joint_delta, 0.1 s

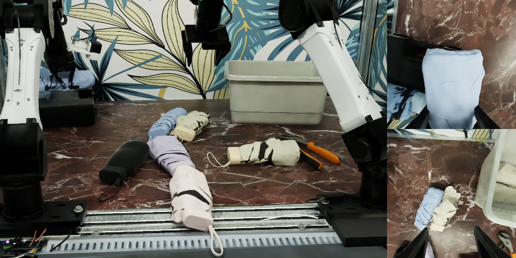R joints 35 128 131 -68 13 27, 455 -32 189, 45 6 -89, 9 -100 -2, 68. L joints 5 134 132 -75 8 73, 506 333 126, 22 -10 -97, -91 -38 -16, 48. Camera -663 61 416, 94 -6 -35, -6 -100 0

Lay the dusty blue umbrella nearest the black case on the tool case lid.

R533536509500580678501 L524517546476542630456
